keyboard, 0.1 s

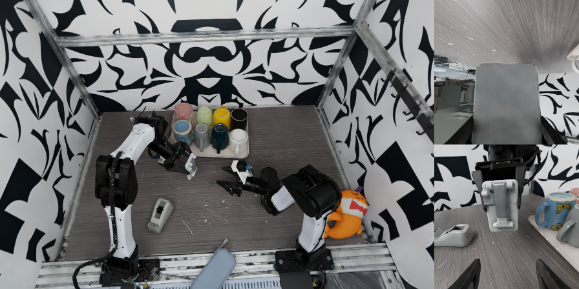R 21 862 458, -95 5 32, 32 4 95, 61. L -101 838 490, 75 61 -24, 32 -3 95, 65. Camera 983, 0 82 57, 100 0 0

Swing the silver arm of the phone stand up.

R> a2 x1 L> d3 s1 x11
